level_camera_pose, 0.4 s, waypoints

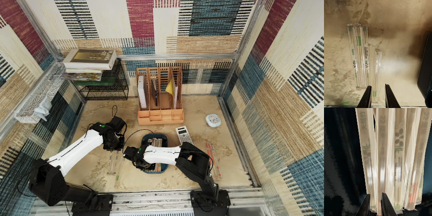R -93 881 285, 2 99 17, 99 1 -12, 19. L -259 789 354, -1 99 13, 100 1 3, 19. Camera 915, -1 77 63, 100 1 0
R477720321502599517599501488019 L435697338499599513600501503019

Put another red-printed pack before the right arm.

R478722321503599516599499488019 L435697338499599513600501503018
